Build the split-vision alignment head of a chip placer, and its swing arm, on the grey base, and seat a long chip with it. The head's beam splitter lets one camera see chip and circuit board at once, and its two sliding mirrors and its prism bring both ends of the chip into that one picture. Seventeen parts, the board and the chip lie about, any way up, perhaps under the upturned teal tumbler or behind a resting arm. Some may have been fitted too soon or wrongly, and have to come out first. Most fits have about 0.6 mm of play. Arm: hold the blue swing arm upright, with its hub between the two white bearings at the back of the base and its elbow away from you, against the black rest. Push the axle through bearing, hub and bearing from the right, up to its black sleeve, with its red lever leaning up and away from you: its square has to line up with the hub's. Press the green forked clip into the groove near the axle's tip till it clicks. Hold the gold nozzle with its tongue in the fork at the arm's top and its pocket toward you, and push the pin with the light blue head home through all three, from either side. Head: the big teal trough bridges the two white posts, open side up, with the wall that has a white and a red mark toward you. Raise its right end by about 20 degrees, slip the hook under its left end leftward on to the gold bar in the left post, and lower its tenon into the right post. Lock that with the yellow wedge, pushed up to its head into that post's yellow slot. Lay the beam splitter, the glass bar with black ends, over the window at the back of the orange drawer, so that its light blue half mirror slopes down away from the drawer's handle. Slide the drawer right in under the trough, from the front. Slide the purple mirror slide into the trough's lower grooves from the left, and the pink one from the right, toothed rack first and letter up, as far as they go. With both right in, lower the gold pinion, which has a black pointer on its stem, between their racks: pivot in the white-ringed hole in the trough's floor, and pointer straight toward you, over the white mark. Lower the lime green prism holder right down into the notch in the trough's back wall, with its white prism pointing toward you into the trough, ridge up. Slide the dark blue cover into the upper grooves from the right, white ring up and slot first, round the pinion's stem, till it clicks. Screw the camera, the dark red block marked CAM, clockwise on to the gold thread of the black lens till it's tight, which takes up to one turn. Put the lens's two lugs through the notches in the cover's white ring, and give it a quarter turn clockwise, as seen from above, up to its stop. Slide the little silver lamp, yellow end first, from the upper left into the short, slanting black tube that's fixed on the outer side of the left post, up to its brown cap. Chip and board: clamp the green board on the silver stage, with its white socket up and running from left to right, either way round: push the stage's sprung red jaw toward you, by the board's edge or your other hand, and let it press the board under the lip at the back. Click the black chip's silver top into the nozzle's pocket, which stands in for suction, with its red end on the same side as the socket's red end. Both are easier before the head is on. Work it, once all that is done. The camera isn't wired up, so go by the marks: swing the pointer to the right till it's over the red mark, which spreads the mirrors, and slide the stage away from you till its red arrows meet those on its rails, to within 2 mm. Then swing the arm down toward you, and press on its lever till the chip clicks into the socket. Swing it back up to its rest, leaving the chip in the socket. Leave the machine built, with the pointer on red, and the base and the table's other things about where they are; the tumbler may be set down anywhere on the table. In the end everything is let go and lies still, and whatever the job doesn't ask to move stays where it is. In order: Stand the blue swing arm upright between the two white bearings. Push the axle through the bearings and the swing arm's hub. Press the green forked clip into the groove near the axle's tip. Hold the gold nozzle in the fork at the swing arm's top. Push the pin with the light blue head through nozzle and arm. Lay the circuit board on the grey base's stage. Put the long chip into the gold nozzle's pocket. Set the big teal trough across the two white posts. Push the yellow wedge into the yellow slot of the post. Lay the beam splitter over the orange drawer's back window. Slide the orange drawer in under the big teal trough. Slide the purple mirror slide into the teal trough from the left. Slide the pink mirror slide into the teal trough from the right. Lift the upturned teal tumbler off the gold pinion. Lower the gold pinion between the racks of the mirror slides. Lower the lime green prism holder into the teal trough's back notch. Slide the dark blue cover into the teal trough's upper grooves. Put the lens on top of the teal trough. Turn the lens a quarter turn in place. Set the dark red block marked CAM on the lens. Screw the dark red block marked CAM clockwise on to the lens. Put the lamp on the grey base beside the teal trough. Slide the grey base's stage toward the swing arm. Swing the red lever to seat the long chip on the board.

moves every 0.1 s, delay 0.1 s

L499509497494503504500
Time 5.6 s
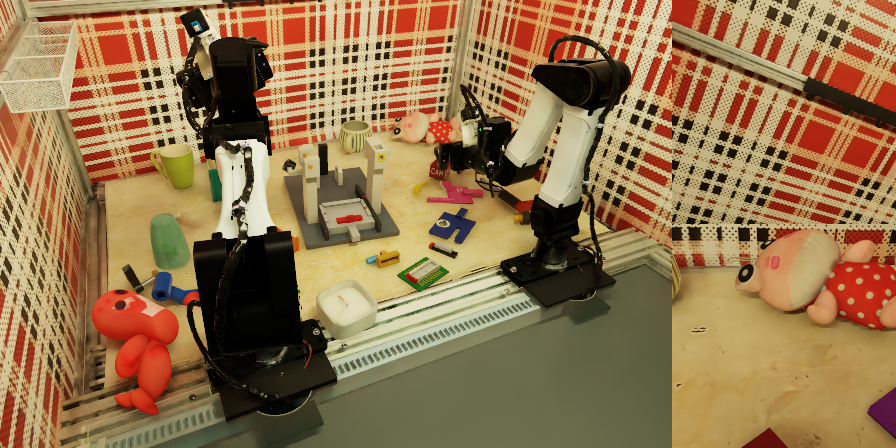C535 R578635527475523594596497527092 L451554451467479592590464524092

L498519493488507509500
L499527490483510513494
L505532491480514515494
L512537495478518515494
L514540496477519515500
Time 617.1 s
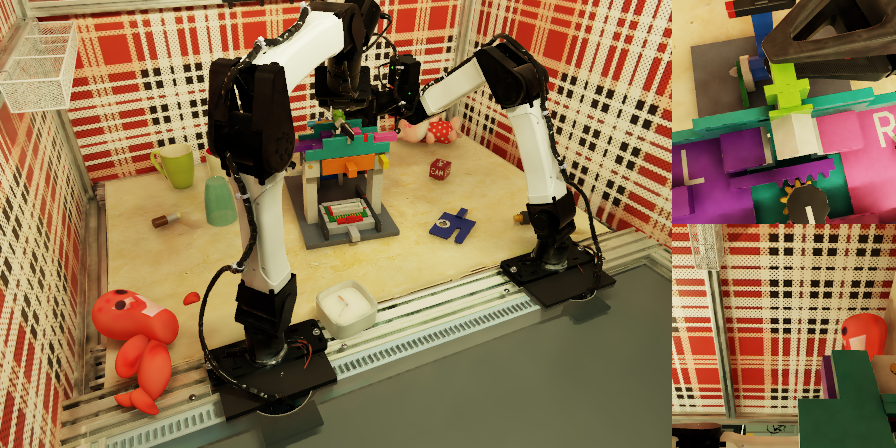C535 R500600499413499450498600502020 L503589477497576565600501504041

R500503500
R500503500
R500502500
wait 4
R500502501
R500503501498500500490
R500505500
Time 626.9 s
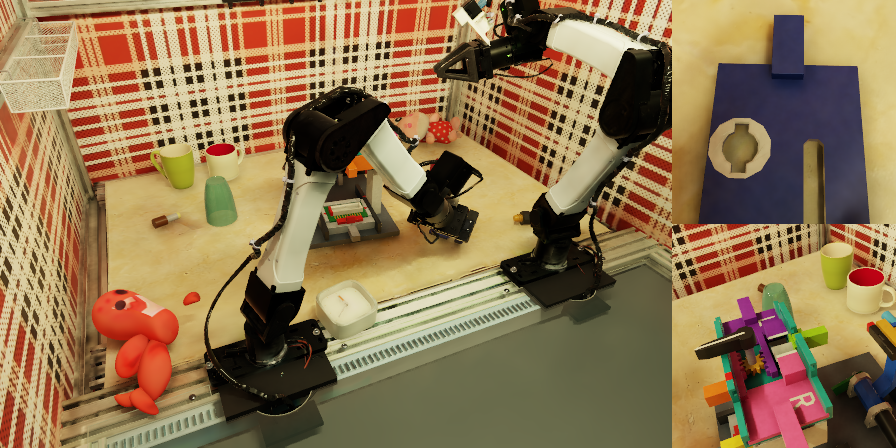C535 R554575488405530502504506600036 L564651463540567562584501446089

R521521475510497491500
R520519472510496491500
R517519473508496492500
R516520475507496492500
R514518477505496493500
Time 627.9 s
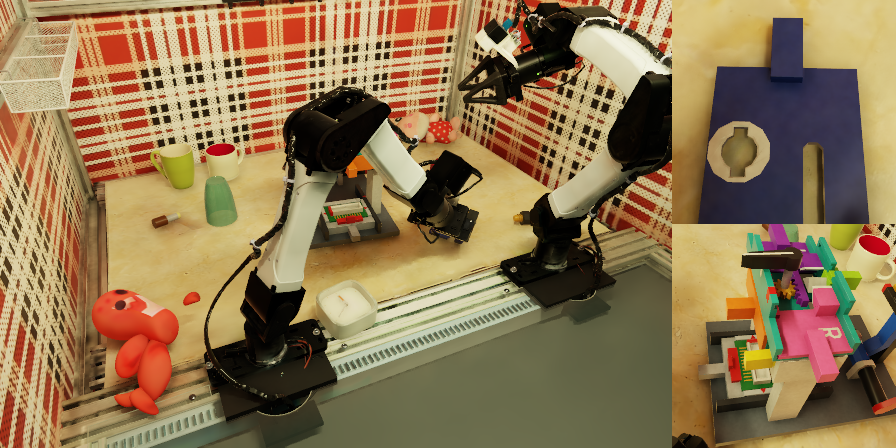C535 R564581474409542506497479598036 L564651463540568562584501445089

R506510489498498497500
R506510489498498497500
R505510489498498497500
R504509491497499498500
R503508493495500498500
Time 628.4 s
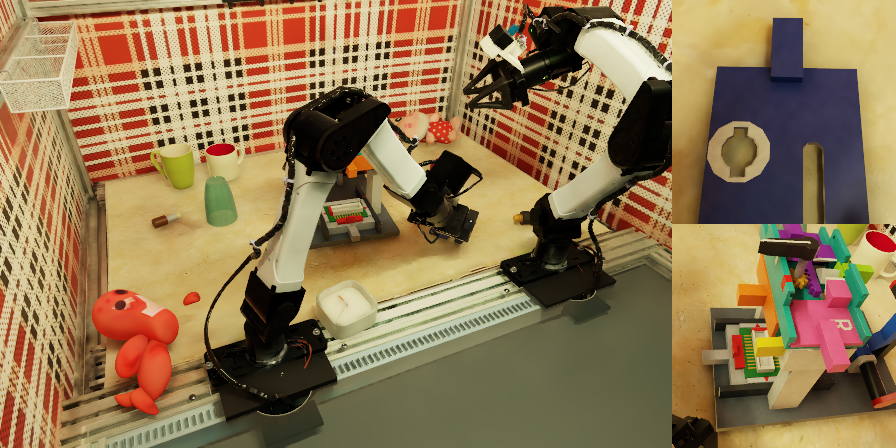C535 R566582470410544506494474596036 L564651463540568562584501445089

R502508496494500499500
R501508498494500499500
R501507498494500499500
R501507498493501499500
R501505498494501499500
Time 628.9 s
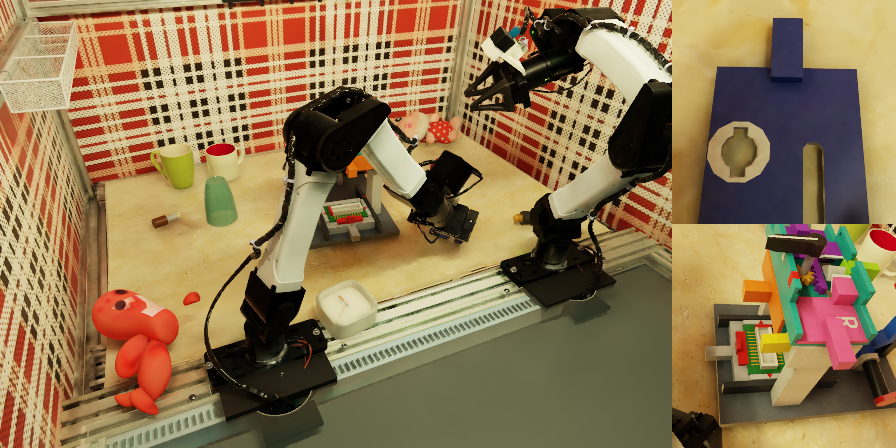C535 R566583469411545506493474596036 L564651463540567562584501445089

R501503498496501500500
R500502499
hold
hold
hold
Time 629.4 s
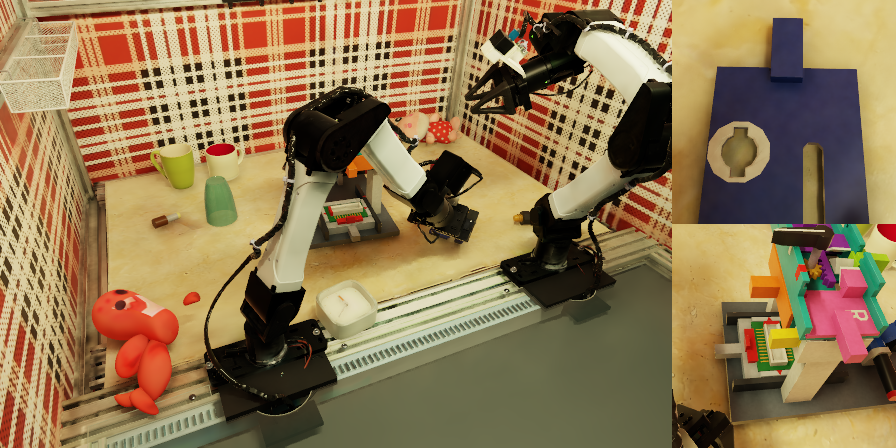C535 R567584469411545505494478597036 L564651463540567562584501445089

hold
hold
L502503504498500501500
L505506509495500503500
L506510511495500503500
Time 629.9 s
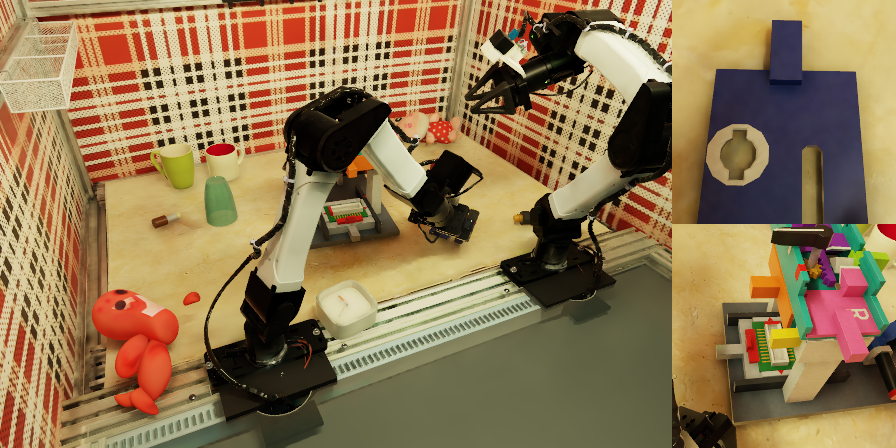C535 R567584469411545505494479598036 L565651464539568562584501446089

L504515509496500503500
L501520506496501503500
L502521506497501502500
L502514505
L503510505
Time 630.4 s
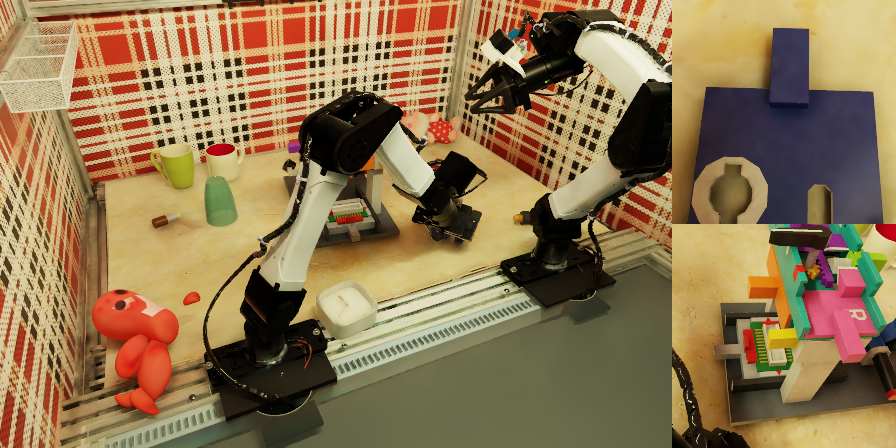C535 R567584469411545505494478597036 L567657468536571560585502447089

L505506506
L507505507
L505504506
L504504505
L505504505
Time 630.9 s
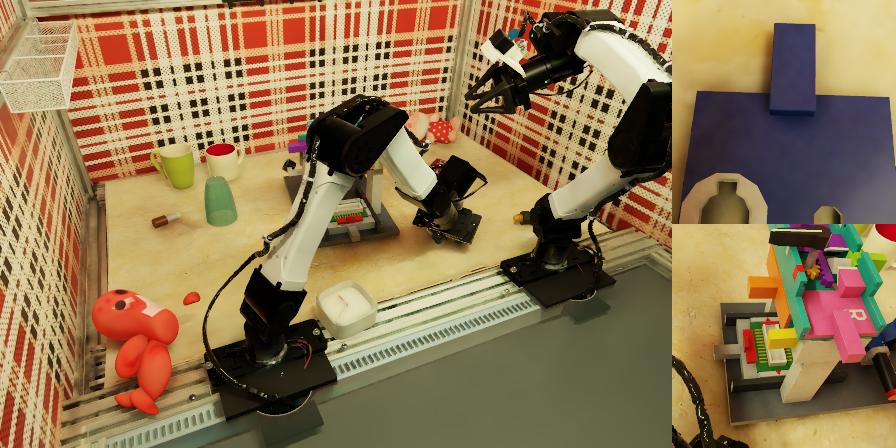C535 R567584469411545505494478597036 L568659470536571560585502447089

L505505506
L505505506
L503504504
L502502502
hold
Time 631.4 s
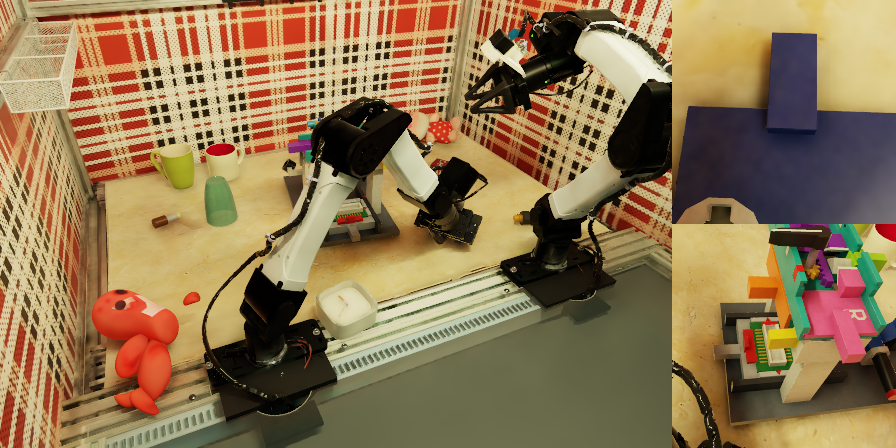C535 R567584469411545505494478597036 L570661472537571560585501447089

hold
hold
L501501500499502500460
L500501500499502500460
L500501500500501500460
L500501499500501500460
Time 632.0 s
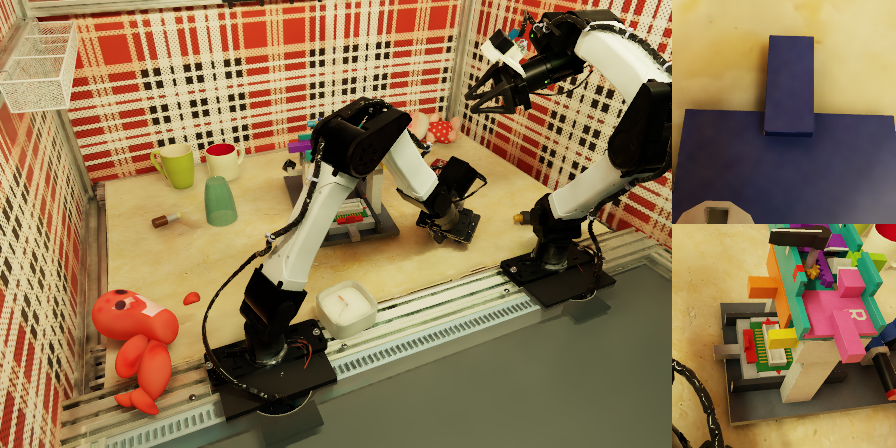C535 R567584469411545505494478597036 L570661472538571560584501446081

L500501499500500500460
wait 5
L498489494
L497476490500501500490
L488465477501506501490
L478455466502512502490
L473448460504517502490
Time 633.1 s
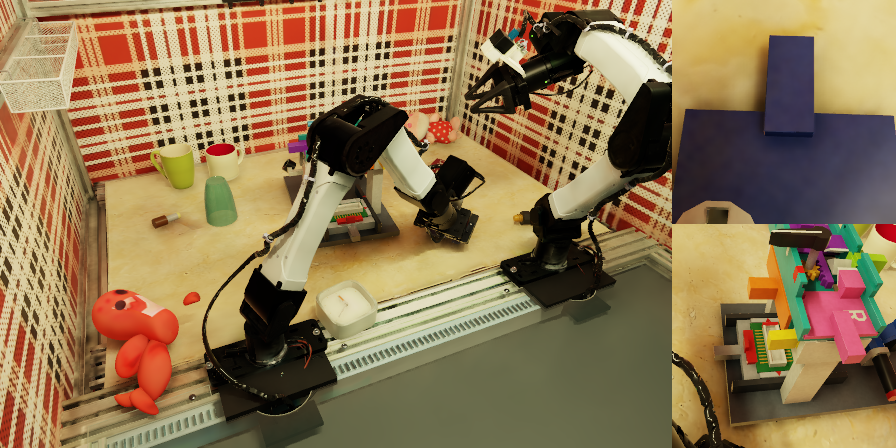C535 R567584469411545505494478597036 L565658468538573557582502443081

L475446460506521502490
L476448461506523502490
L475451461506524504490
L475450465505524505490
L475447468505524505490
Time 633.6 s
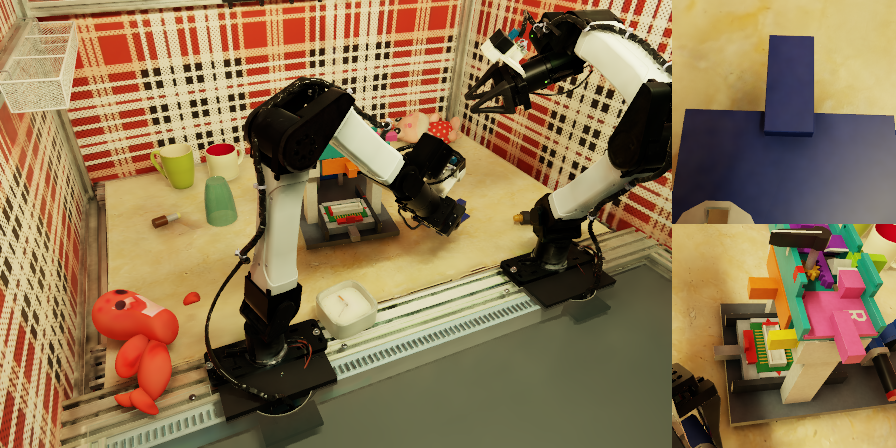C535 R567584469411545505494478597036 L557640455550570552567508426081

L476446472504525505490
L475447473504526506490
L478444481503526507490
L482437487504527506490
L484435495504527505490
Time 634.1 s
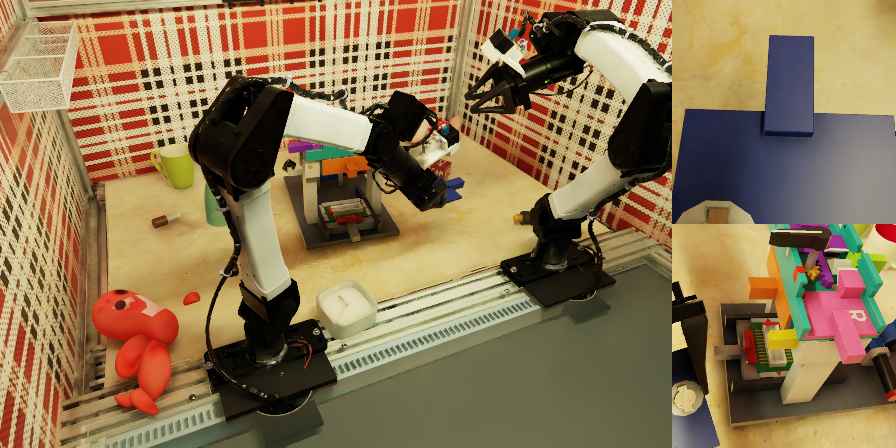C535 R567584469411545505494478597036 L548617450559570540542516411081

L482438497504528505490
L481448505502528505490
L482459511501528506490
L484477513498522506490
L487488507496516504490
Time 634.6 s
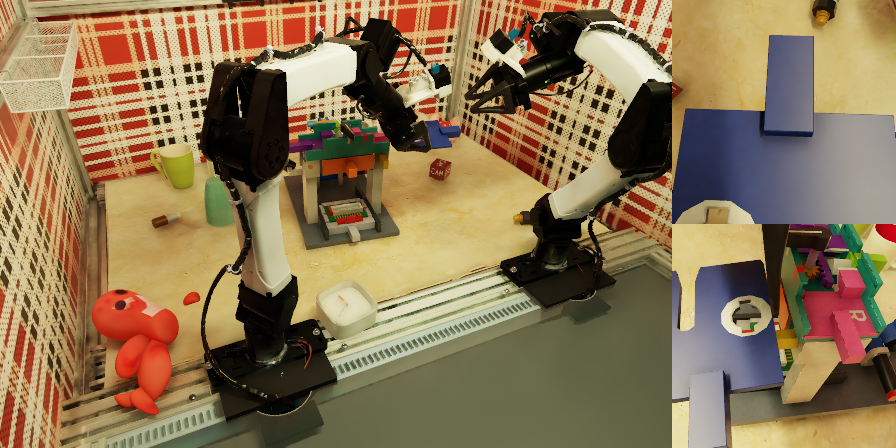C535 R567584469411545505494478597036 L541595463565569531517526405081

L491492500495512502490
L493490498496509500490
L496488498497506499490
L496488498498505498490
L497489497498504498490
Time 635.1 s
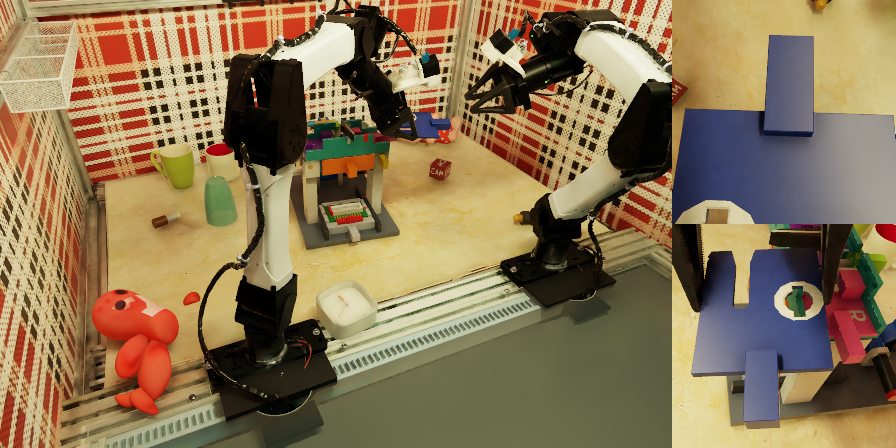C535 R567584469411545505494478597036 L538594467565572524509524403081

L497490498498503498490
L498490499498503498490
L498490499498503498490
L498489499498502498490
L498490497498502498490
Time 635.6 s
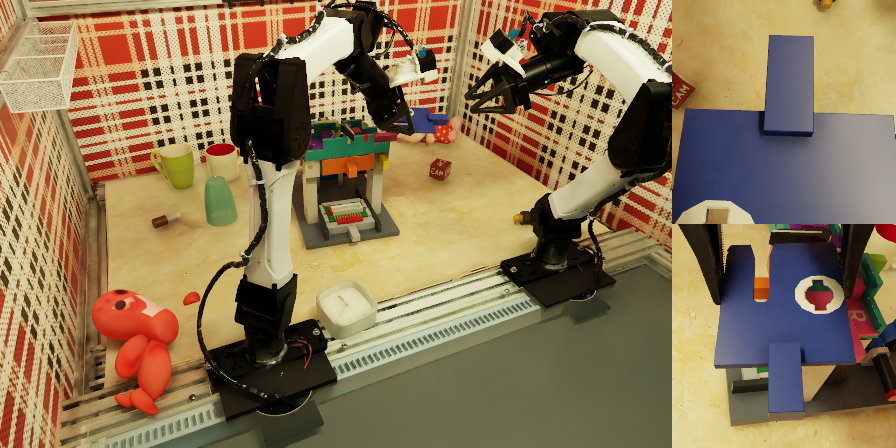C535 R567584469411545505494478597036 L537592471565573524508524403081

L499491494498502497490
L500492492498502497490
L501492492498502497490
L501492492498502498490
L501493492498502498490
